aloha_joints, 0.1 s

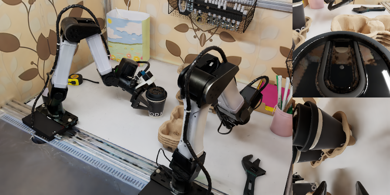R joints -12 91 36 6 -45 24, 355 -259 85, 60 60 -53, -2 -65 -76, 35. L joints -32 111 35 45 46 23, 277 -2 64, 15 -92 -35, -99 -16 0, 92. Camera -533 -560 763, 66 49 -57, 60 -80 0
[-0.551, 1.932, 0.604, 0.787, 0.799, 0.410, 1.00, -0.213, 1.586, 0.633, 0.097, -0.782, 0.423, 0.38]

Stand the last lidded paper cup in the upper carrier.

[-0.551, 1.932, 0.604, 0.787, 0.799, 0.410, 1.00, -0.256, 1.735, 0.750, 0.191, -0.907, 0.458, 0.37]
